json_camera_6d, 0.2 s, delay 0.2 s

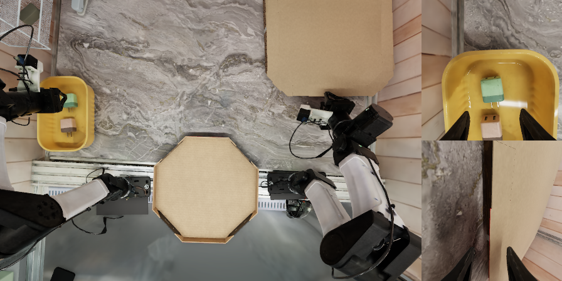R 380 -134 690, -1 -74 67, -2 -67 -74, 40. L -480 -132 639, -8 -31 95, 100 0 8, 57. Camera 739, 0 -2 -100
{"right": {"position": [0.380, -0.134, 0.690], "rotation": [-1.000, 0.026, 0.007, -0.022, -0.668, -0.744], "gripper": 0.040}, "left": {"position": [-0.480, -0.132, 0.639], "rotation": [0.026, -0.950, -0.312, 0.997, 0.000, 0.082], "gripper": 0.057}}

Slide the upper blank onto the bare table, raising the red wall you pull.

{"right": {"position": [0.378, -0.153, 0.695], "rotation": [-1.000, 0.013, 0.001, -0.010, -0.670, -0.742], "gripper": 0.030}, "left": {"position": [-0.480, -0.132, 0.639], "rotation": [0.026, -0.949, -0.313, 0.997, 0.000, 0.082], "gripper": 0.058}}
